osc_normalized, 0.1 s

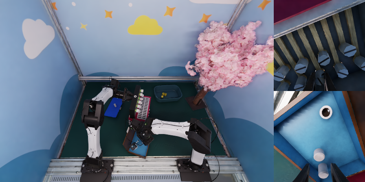R 146 8 54, 3 5 -100, 77 64 6, 38. L 406 67 199, -11 -98 -15, 93 -16 34, 17. Camera -131 65 903, 65 -1 -76, -1 -100 1

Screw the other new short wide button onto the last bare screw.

[-0.003, -0.001, -0.019, -0.012, 0.004, 0.001, 0.19, 0.000, 0.000, 0.000, 0.000, 0.000, 0.000, 0.80]
